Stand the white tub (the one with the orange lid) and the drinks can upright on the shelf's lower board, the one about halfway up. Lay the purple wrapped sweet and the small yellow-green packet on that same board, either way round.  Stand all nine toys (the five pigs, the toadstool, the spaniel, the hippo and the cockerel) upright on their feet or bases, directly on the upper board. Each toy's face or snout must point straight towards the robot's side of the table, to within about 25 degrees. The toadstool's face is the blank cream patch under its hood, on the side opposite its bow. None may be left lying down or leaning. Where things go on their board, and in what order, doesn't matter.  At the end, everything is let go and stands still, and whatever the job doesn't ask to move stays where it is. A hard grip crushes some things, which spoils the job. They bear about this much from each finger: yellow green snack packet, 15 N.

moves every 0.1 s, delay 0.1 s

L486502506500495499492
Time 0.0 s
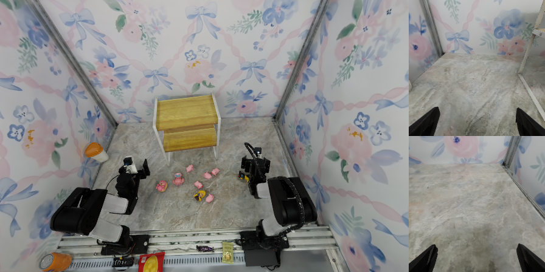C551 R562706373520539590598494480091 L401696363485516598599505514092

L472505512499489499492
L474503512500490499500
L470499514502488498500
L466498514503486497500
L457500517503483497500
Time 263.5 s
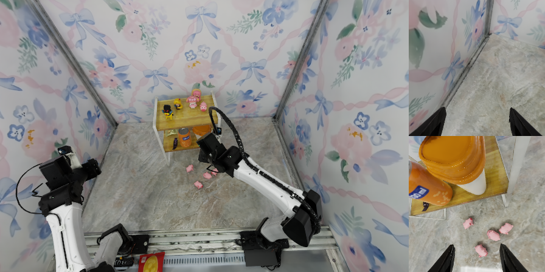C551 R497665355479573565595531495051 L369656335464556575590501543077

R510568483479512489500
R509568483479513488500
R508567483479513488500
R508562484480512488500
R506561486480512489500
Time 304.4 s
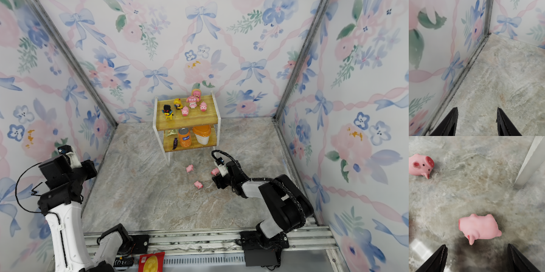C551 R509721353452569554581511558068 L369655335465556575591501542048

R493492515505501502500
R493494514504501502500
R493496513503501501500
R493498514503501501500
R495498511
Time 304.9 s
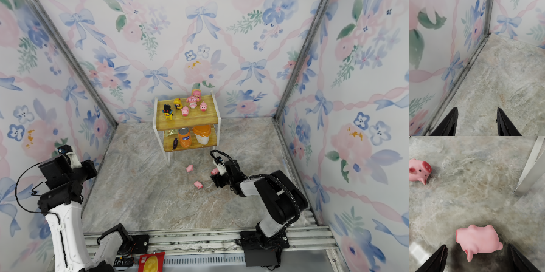C551 R507721356451567556581511558068 L369655335465556575591501542048

R497498508
R498499505
R498498505
R499498505
R499498504
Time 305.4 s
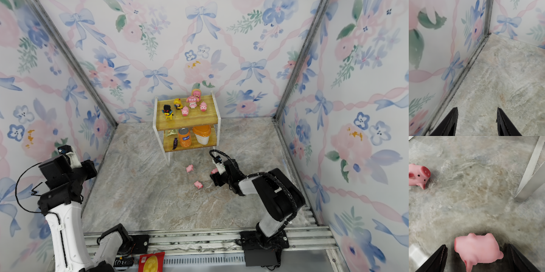C551 R506721358451566557581511558068 L369655335465556575591501542048

R500499503
R500499502
hold
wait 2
R500499501500500500495
R500499501500500500495
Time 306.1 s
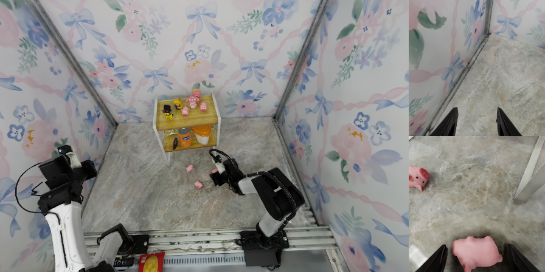C551 R506721358451566557581511557068 L369655335465556575591501542048

R500499501500500500494
R500499500500500500494
R500499500500500500494
R500499500501500500494
R500499500501500500494
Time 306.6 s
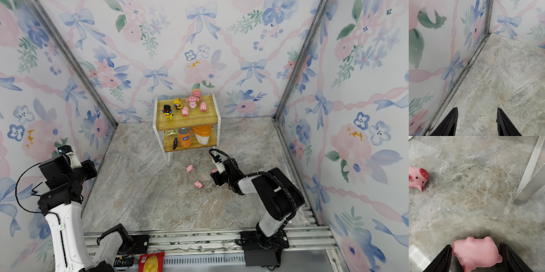C551 R506721358451566557581511557057 L369656335465557575591501542048

R500499500501500500494
R500499500501500500494
R500499500501499500494
R500499500501499501494
R499499500501499501494
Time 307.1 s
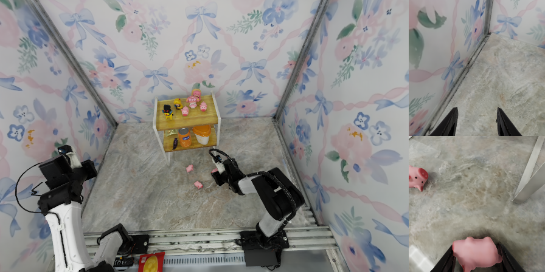C551 R506721358452566557582510557046 L369656335465557575591501542048

R499499500500500501494
R500500499500500500494
R500500499500499500495
R500500499500499500495
R500500499500500500507
hold
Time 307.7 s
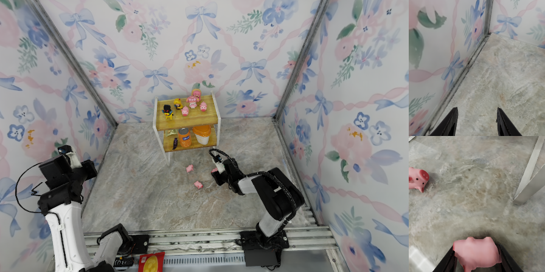C551 R506721359451566558581510557044 L369656335465557575591501542048

hold
hold
R501488499
R502476499
R502471496498497495500
R501472494496495490500
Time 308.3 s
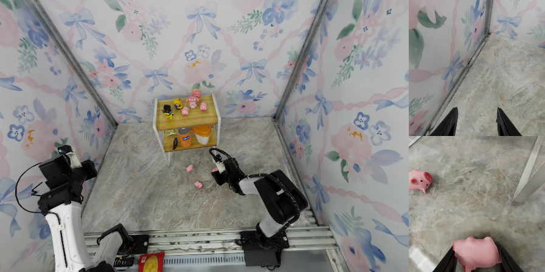C551 R506718358451565558581510557044 L369656335465557575591501542048

R502484489492492484500
R505497481488489478500
R509506474485488475500
R511508471485488473500
R513507469485487474500
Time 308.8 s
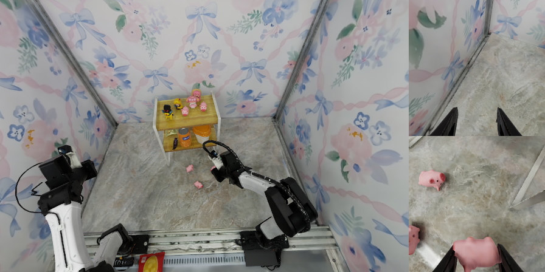C551 R505710356457576548575501566044 L369656335465557575591501542048

R514507468485487474500
R516507468485487474500
R517508467484487473500
R518510466483487473500
R520511466483487472500
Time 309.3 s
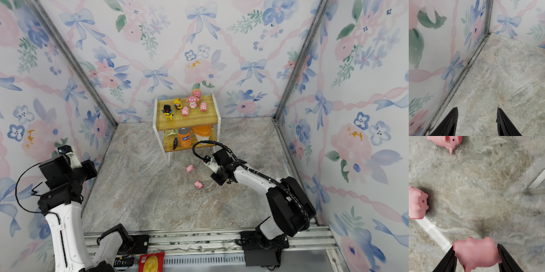C551 R507711347473591532563491578044 L369656335465557574591501542048

R521509467483487472500
R522506469484487472500
R524502473484487473500
R526499476484488473500
R528497482483488472500
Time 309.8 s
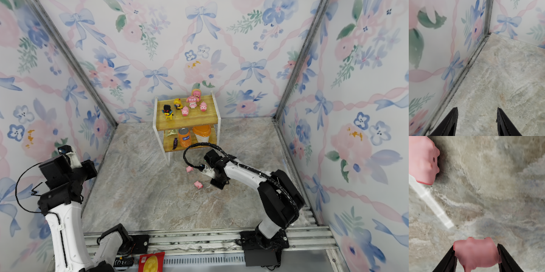C551 R511713339496599515546488588044 L369656335465557574591501542048

R529496486482488472500
R531496494481489472500
R534495499480490473500
R534501502482491476500
R532506501484492479500
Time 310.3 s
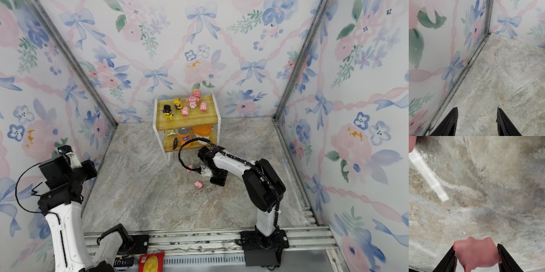C551 R515714341521598502533492594044 L369656335465557574591501542048

R528506496486494484500
R521507493489495488500
R516506492492497492500
R514506492494498493500
R513508492495498494500
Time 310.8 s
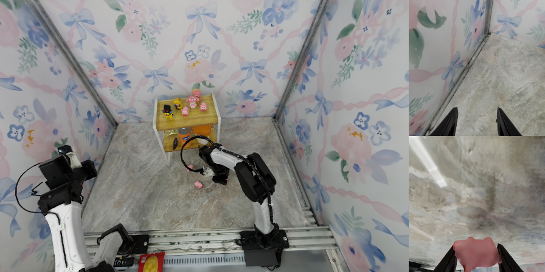C551 R520718343531595496527495596044 L369656335465557574591501542048

R513511491494499493500
R513510490494499493500
R511507492495499494500
R511504493495499495500
R509503494496499495500
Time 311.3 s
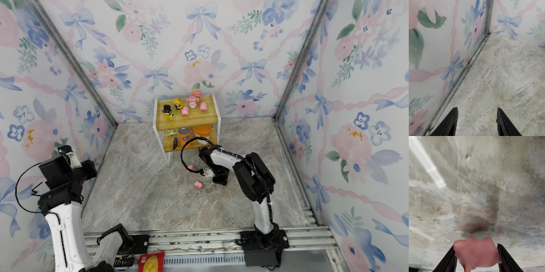C551 R520720343531595496527495596044 L369656335465557574591501542048

R509503495496499495500
R510503493495499495500
R511502492495499495500
R511502491494499494500
R512502490494500494500
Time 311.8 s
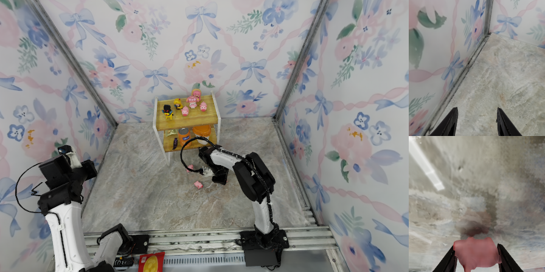C551 R519721345529596499527493596044 L369656335465557574591501542048

R512502490494500494500
R512502489494500494500
R512501490494500494500
R511501490494500495500
R508501491495500496500
R505501494496500498500
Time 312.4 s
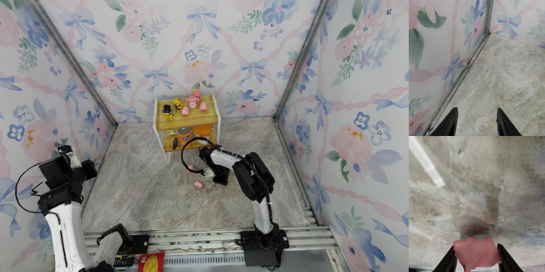C551 R521721343533594496527495596044 L369656335465557574591501542048

R502501496
R500501498
hold
R498501500
hold
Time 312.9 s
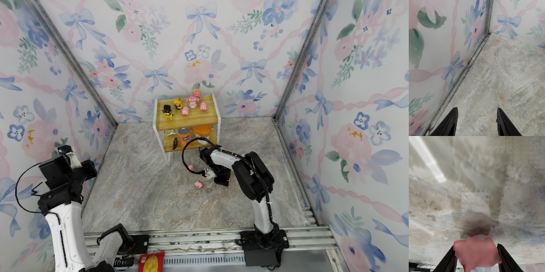C551 R523721342535593494526497596044 L369656335465557574591501542048

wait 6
R498500501501500500521
R498500501501500500521
R499499501501500500512
R500497502
R500497503
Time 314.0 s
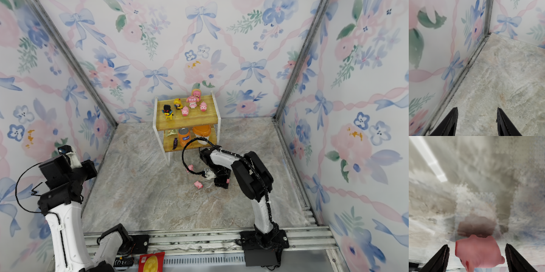C551 R523722342535593493526498596064 L369656335465557574591501542048

R500497503
R500497503
R499497502
R499497502
R499497502
R500497502
R500498502
R500498502
R499498501
R499498501
R500498501
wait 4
R495488501
R490477501500499500500
R487467501501500500500
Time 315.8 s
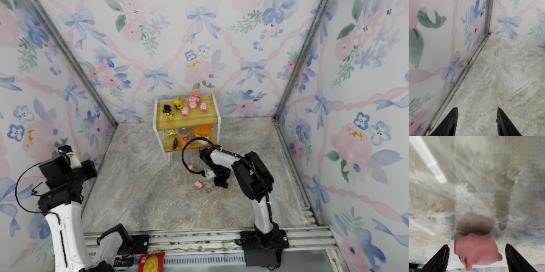C551 R522721343535594494527497596064 L369656335465557574591501542048

R485463497502501500500
R487472488505505499500
R489482482507509498500
R491493477511513499500
R493502475514517500500
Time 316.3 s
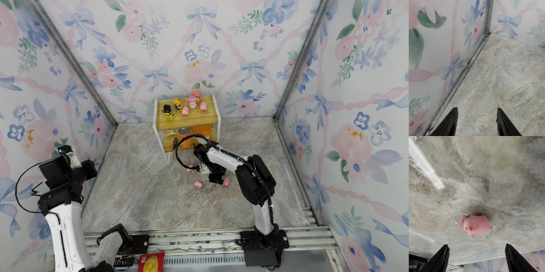C551 R515710342532595501531488594064 L369656335465557574591501542048

R495506480517519501500
R493506489521520503500
R493505496523520505500
R494505499523520507500
R494503502524519508500
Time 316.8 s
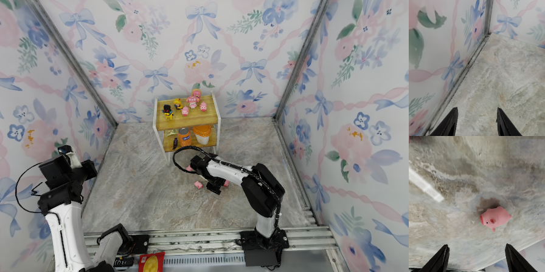C551 R515711334532594514549471582064 L369656335465557574591501542048

R494502504524519509500
R494501506524518509500
R495500507523518510500
R496499507523518511500
R496499507523518512500
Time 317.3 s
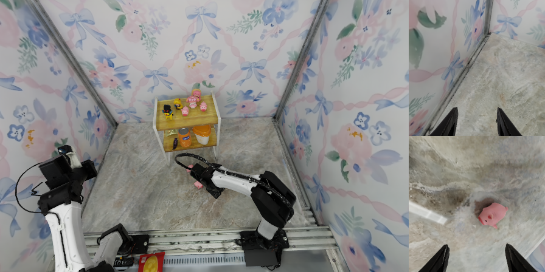C551 R514711333527591532568459560064 L369656335465557574591501542048

R496498508523518512500
R496498508523518513500
R497499509523519513500
R498500508523519513500
R499501509523519513500
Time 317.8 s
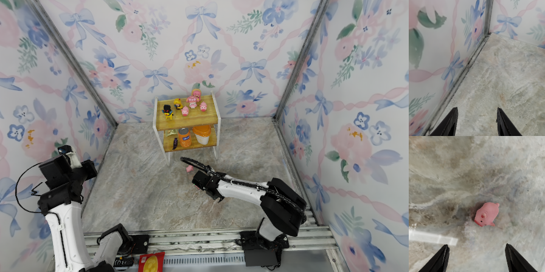C551 R515710333523585548584458534064 L369656335465557574591501542048

R499502509523519514500
R499502509524519514500
R499502510524519514500
R499502510524519514500
R500502510524519514500
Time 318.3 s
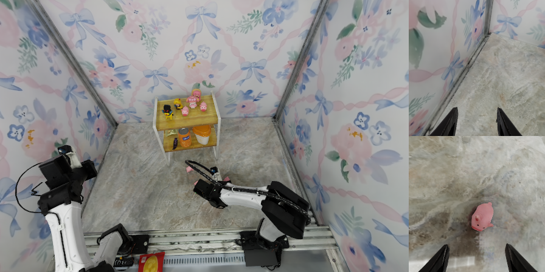C551 R516712334523575562594467506064 L369656335465557574591501542048

R501503509525519514500
R502505508524518513500
R502505507518514509500
R502505506518513509500
R502505506519512509500
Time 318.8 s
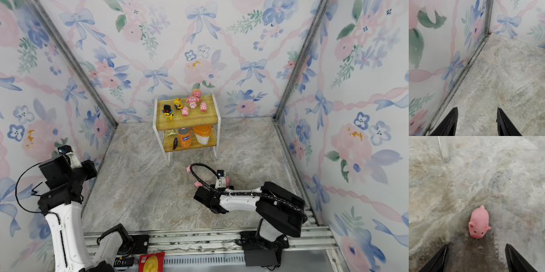C551 R517714336526564572597483481064 L369656335465557574591501542048

R502506504517510507500
R503506504517510507500
R503504504518510508500
R503503503515507505500
R502502503511505503500
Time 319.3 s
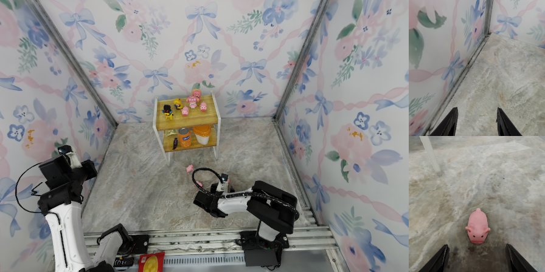C551 R518716337529555579594498467064 L369656335465557574591501542048

R500499503507503501500
R500500502505501499500
R501501501504500498500
R500501501503500497500
R501501501502500498500
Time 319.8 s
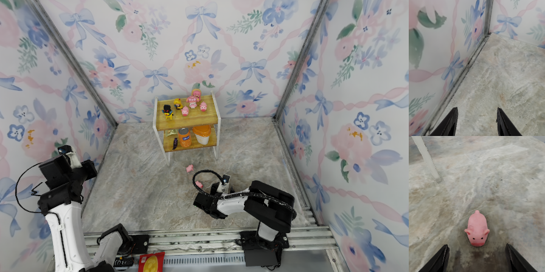C551 R518715337529551581593503464064 L369656335465557574591501542048

hold
hold
hold
hold
hold
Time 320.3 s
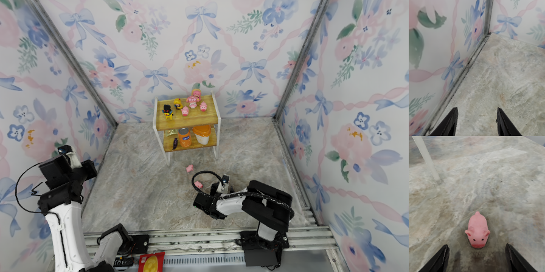C551 R518715337530549582593503464064 L369656335465557574591501542048

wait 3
R502503504500500499495
R504506509500500499495
R506508513500500499494
R505508515500500500494
R501505512500499501495
R498505511
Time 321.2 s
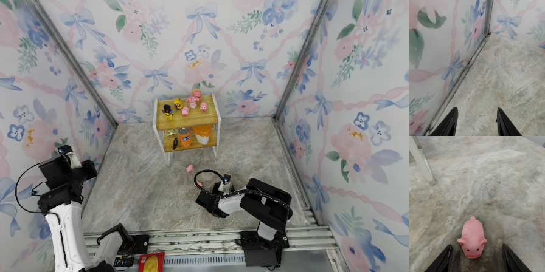C551 R521718340531548582593501464055 L369656335465557574591501542048

R497505510
R499507510
R499507508
R498507508
R498507508
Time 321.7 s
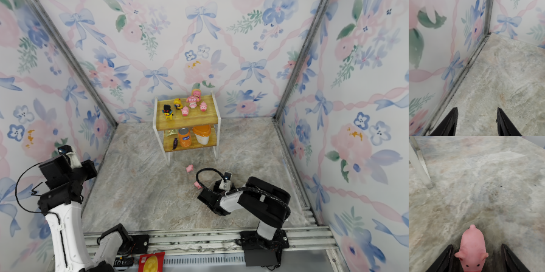C551 R522719343532547582593501464054 L369656335465557574591501542048

R498507508
R497506505498499502500
R496505503498498502500
R495504502498498502500
R496503502498499502500
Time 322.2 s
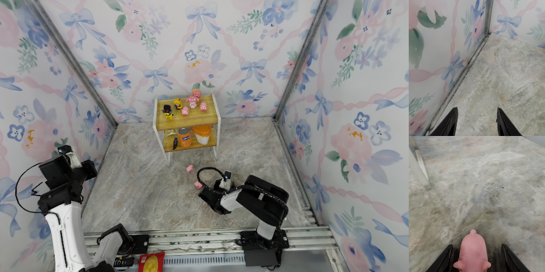C551 R523720345532547583593501464054 L369656335465557574591501542048

R497503501
R497504501
R497503501
R497502501
R497500502
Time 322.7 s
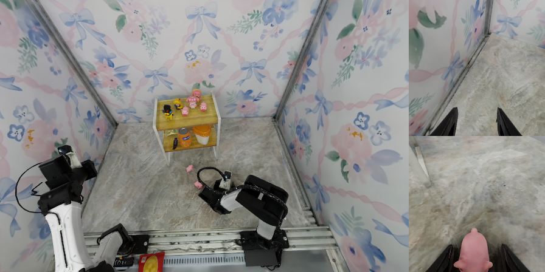C551 R522721345531548582594501465054 L369656335465557574591501542048

R498499502
R498498502
R498498502
R498498501
R499499501
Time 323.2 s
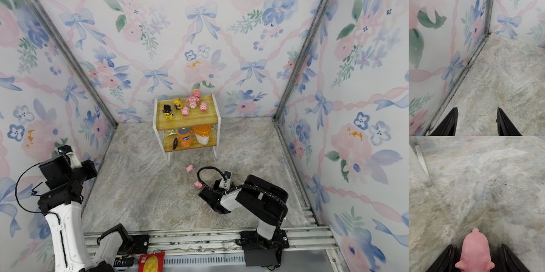C551 R522721345530549582594501465054 L369656335465557574591501542048

hold
hold
R500499500500500500495
R500500500500500500495
R500500500500500500494
R500499500500500500494
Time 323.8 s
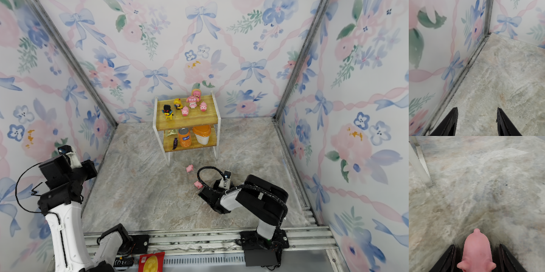C551 R522721345530549582594501465048 L369656335465557574591501542048

R500500500500500500494
R500500500500500500494
R500500500500500500494
R500500500500500500494
R500500500500500500494
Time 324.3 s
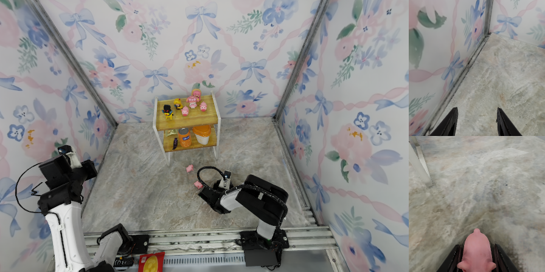C551 R522721345530549582594501465037 L369656335465557574591501542048

R500500500500500500494
R500500500500500500494
R500500500500500500494
R500500500500500500494
R500500500500500500494
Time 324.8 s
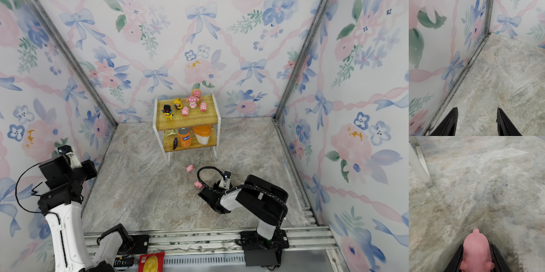C551 R522721345530549582594501465028 L369656335465557574591501542048

R500500500500500500495
hold
R500500500500500500507
hold
hold
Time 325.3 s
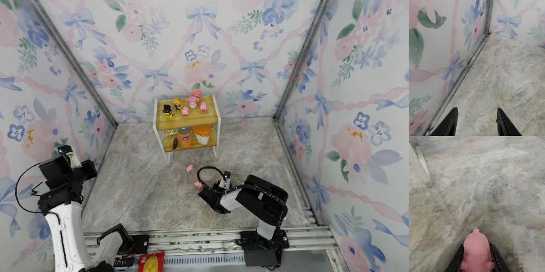C551 R522721345530549582594501465027 L369656335465557574591501542048

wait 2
R498489498
R497478497501499500500
R491460502501498501500
R487448507500498502500
R481441513499496502500
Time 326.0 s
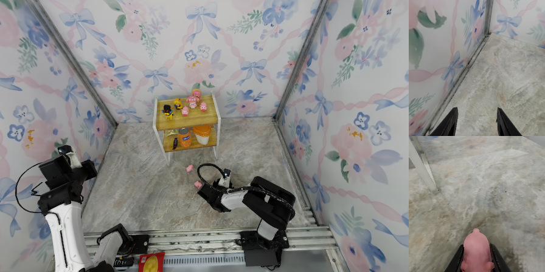C551 R520713347529549582594504465027 L369656335465557574591501542048

R481441515497494500500
R485442514495493498500
R487442513494492498500
R488441512495491499500
R488440512496490499500
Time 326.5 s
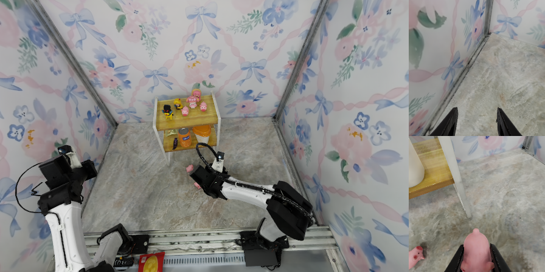C551 R509687355520549585595510471027 L369656335465557574591501542048

R489439511497489500500
R488438511498489501500
R489436510499488502500
R490434510500488503500
R491434510500488502500
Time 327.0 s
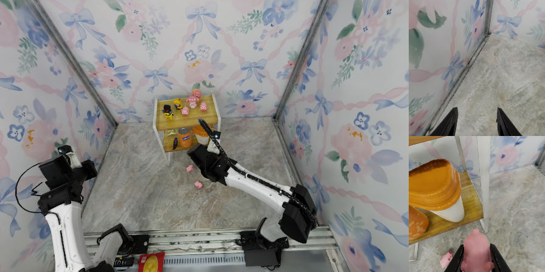C551 R503661362509549586597514482027 L369656335465557574591501542048

R491435511501488501500
R491440518501488498500
R490449525500489495500
R490467532498491491500
R490481535497492489500
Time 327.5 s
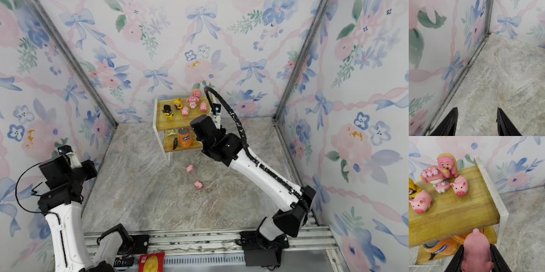C551 R500632371498544590598519493027 L369656335465557574591501542048

R492493531496493489500
R494503529497494490500
R496507525498495492500
R496507523499496494500
R495503517500497497500
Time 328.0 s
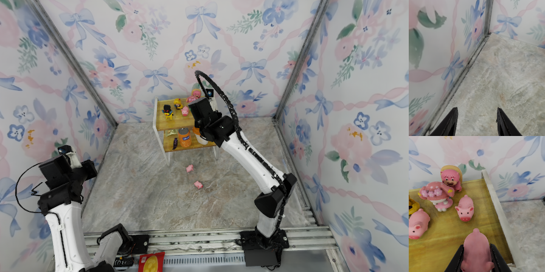C551 R498630384500547588600507497027 L369656335465557574591501542048

R495504511501497499500
R495505506
R496507505
R496508505
R497502503502499503500
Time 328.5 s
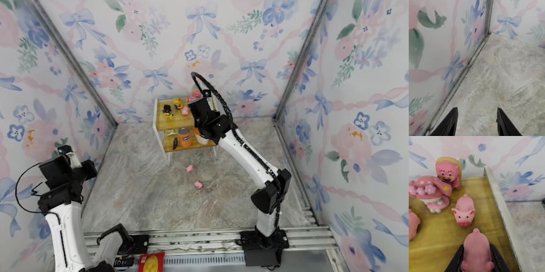C551 R497636388501549587600501498027 L369656335465557574591501542048

R498495502503499503500
R499494500502499503500
R500496500
R500498499501500502500
R501500499501500501500
R501501498500500500500
R501501498
R501501498
R501500498
R501500498
R501500498
R501500498
R501501498
R501500498
